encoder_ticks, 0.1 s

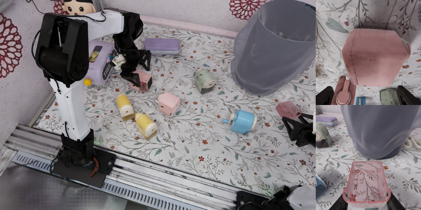R joints -36 83 22 14 -61 -42, 299 -342 84, 78 51 -36, 54 -84 -2, 54. L joints -6 112 84 -65 20 -90, 344 211 78, -6 -34 -94, 99 -11 -3, 86. Camera -134 -5 695, 50 16 -85, 28 -96 -2
1637,2992,2295,2203,1353,1574,54,1981,3321,3007,1308,2280,1021,86

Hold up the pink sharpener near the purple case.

1637,2992,2295,2203,1353,1574,33,1981,3351,2972,1376,2295,1046,87
